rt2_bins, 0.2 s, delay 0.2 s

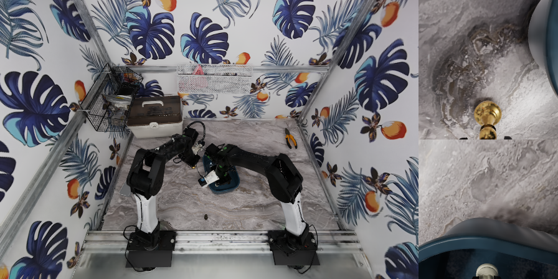R 254 14 52, -11 16 -98, 88 48 -3, 11. L 373 150 53, 15 -12 -98, -62 -79 0, 28. Camera -127 58 887, 62 0 -78, 0 -100 0

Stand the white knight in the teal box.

0 128 128 127 128 129 128 236 128 128 128 128 128 128 178
